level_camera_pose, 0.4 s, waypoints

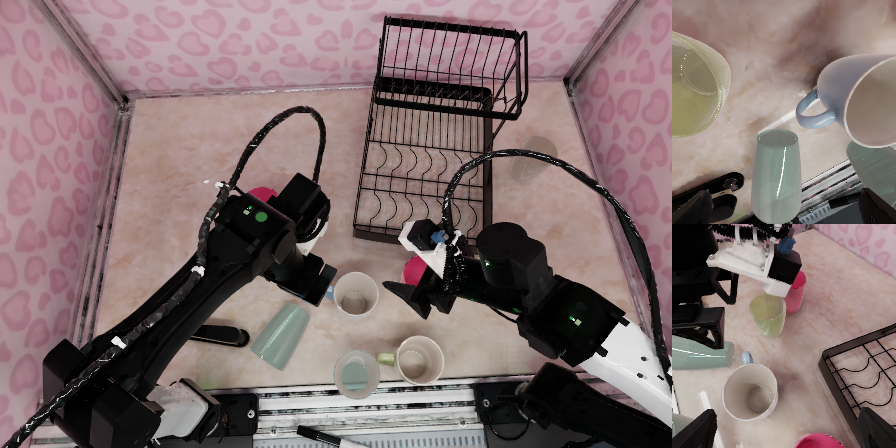R 104 628 194, -73 55 41, 49 1 87, 90. L -71 705 183, 13 99 -4, 88 -13 -46, 90. Camera 860, -1 93 38, 100 1 0
R526657299427555541549501587090 L482676296513599496588487454090

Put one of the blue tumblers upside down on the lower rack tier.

R528662299431563534536489593090 L479682291501598483587490451090
